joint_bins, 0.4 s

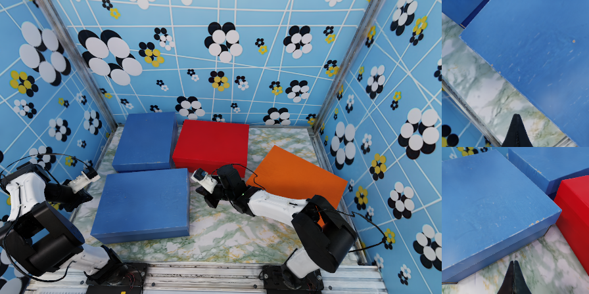R joints 43 88 44 10 -22 -13, 265 30 139, 31 80 -51, 93 -37 -2, 0. L joints 46 83 66 -71 24 86, 221 436 151, 31 -25 -92, -65 -76 -1, 0. Camera -120 -68 873, 64 2 -77, 2 -100 -1

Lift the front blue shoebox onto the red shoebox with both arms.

132 133 130 129 129 130 0 130 133 133 129 129 128 1
